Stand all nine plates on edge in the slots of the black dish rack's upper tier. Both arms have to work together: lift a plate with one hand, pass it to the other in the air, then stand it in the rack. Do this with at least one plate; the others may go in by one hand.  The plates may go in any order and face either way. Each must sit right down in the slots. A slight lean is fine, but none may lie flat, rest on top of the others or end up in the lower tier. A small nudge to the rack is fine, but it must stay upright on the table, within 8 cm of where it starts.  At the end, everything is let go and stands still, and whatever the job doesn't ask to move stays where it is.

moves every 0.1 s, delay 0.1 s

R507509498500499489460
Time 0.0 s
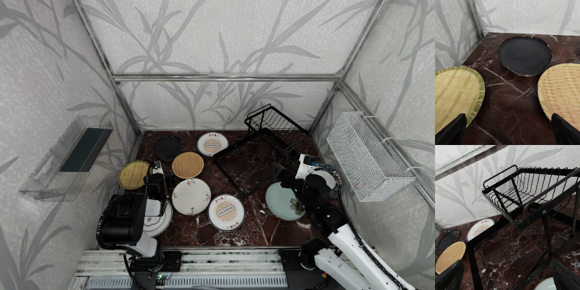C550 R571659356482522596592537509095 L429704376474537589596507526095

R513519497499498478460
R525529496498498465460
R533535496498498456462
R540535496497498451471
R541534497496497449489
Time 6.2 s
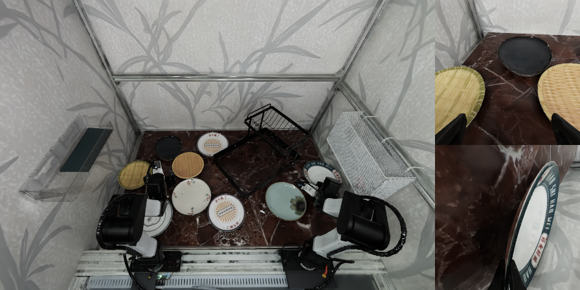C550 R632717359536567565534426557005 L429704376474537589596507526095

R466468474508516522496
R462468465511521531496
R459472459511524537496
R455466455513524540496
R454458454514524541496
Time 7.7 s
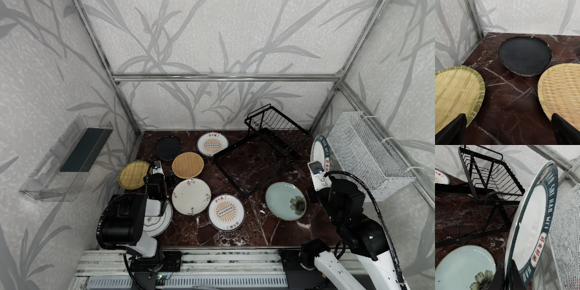C550 R590645340504534594590457512005 L429704376474537589596507526095

R489399555537517506496
R487407558535518510496
R484421562532519516496
R481430562531519521496
R476443562529517526496
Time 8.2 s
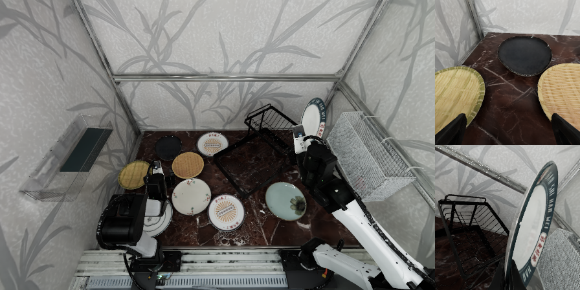C550 R578626368517514598589455491005 L429704376474537589596507526095

R473450561528516530496
R470459560527514533496
R468468560525513535496
R466477556523511535496
R465482554521509534496
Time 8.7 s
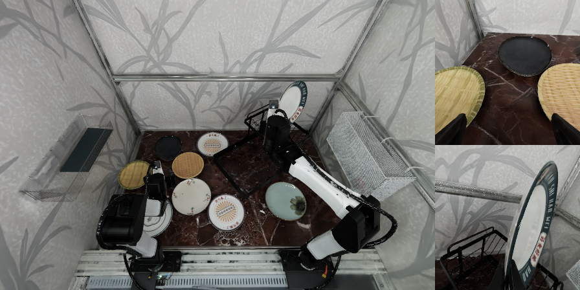C550 R560626402531505595594482470005 L429704376474537589596507526095

R469486544519507530496
R472488536516506526496
R482485523514505519496
R488482515512503513496
R496480503510503509496
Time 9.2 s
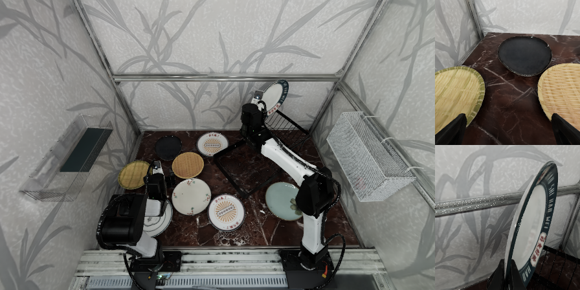C550 R547631419534504594594505466005 L429704376474537589596507526095

R500476497509503507496
R502474494509503506496
R503473493509502506496
R502475494508502506496
R502476494508502506496
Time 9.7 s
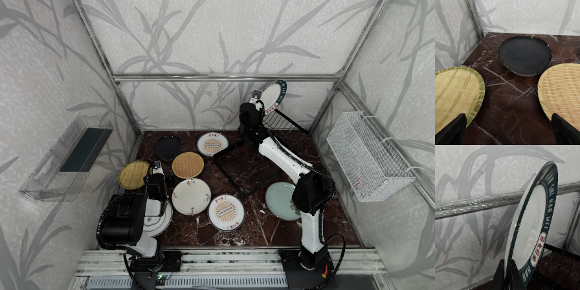C550 R546632421535504594593507465005 L429704376474537589596507526095

R502477494508502505496
R501482495506501504496
R501487496504501503496
R501491497
R502493497
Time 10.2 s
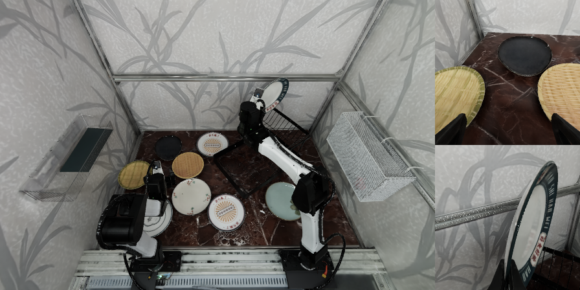C550 R546627420537500593592513464005 L429704376474537589596507526095

R501496498
R501497498
R501498498
R500498498
R500498498
R501498499
R501498499
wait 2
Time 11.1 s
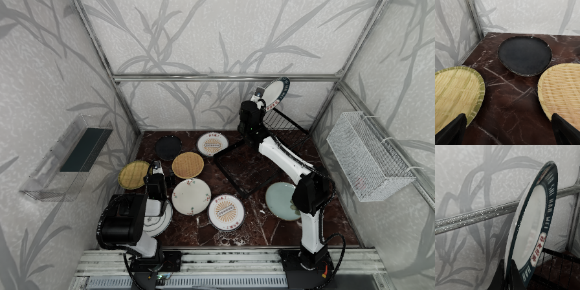C550 R547626420537499593592515464005 L429704376474537589596507526095

hold
R499503501
R499503501
R499503501
R499503501
R499503501
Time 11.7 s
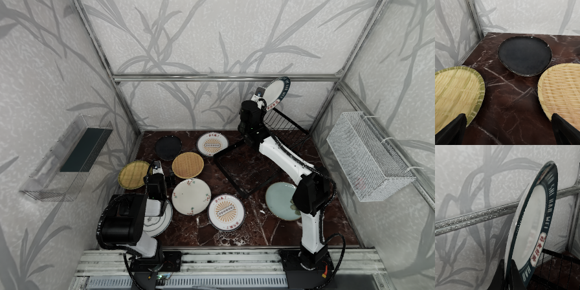C550 R547625420537499593592515464005 L429704376474537589596507526095

R499502501
R499502501
R496512502501497502496
R493522504502495505496
R492533505502495505496
R493536506502496504496
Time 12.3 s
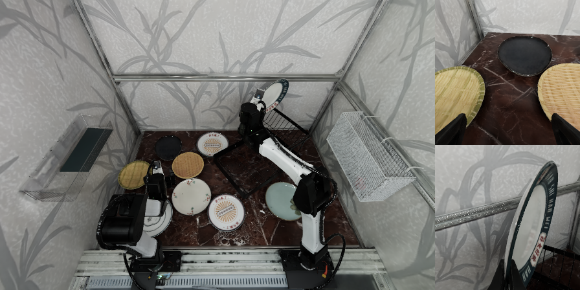C550 R546630420535500594593515465005 L429704376474537589596507526095

R494537507500497502496
R494538509498499499496
R495538508496499497496
R495543508493500495496
R497534506494501496496
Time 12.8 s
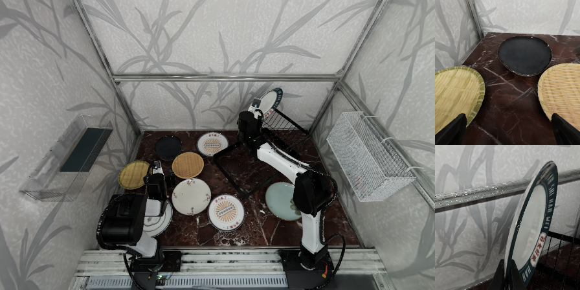C550 R544642420531504595594513468005 L429704376474537589596507526095

R499521505496501497496
R499516504497501497496
R499516504498501498496
R499516504498501498496
R499516504498501498496
R499516504498501498496
R499516504498501498496
R499515504498501498496
R499514504498501498496
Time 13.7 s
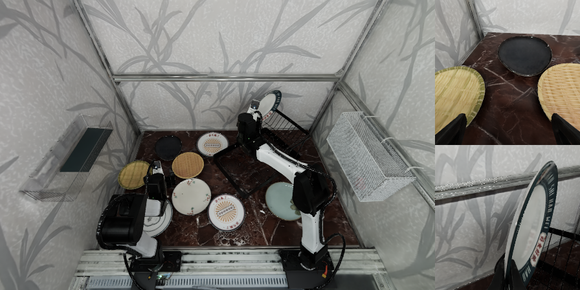C550 R544644421532505595594511468005 L429704376474537589596507526095

R500510503
R499506502
R499502501
hold
hold
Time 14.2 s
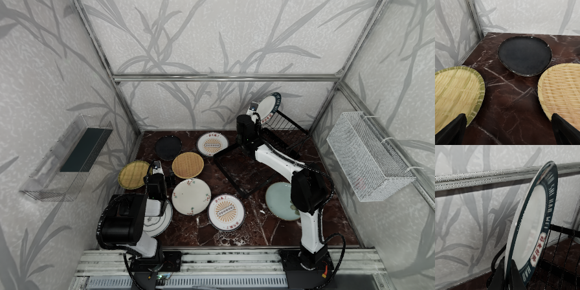C550 R544647421533506594594509466005 L429704376474537589596507526095

hold
R500503501499500499514
R502507500498501498514
R502510487495503496512
R502517474490506494500
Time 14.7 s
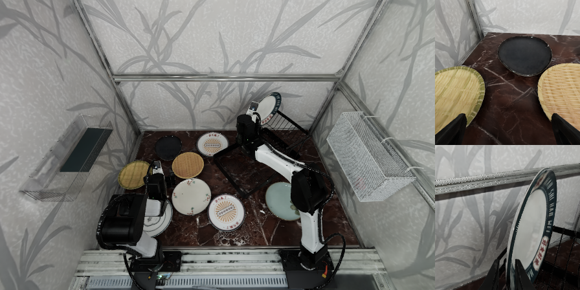C550 R544647421533505594594511467017 L429704376474537589596507526095

R500519457485505491500
R499510443483503490500
R510510427477501487500
R522516417470500484500
R532529412465500480500
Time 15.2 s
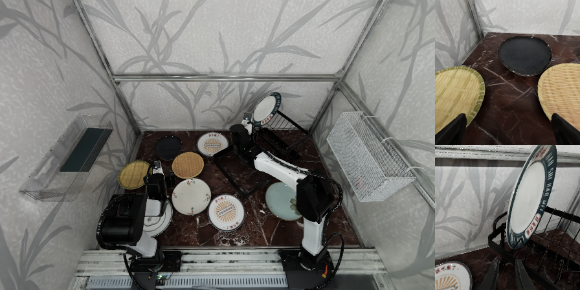C550 R540654406531518593595494470018 L429704376474537589596507526095

R536540411462500477500
R538549412461500474500
R539552412460500473500
R541551414462501472500
R544547415464501471500
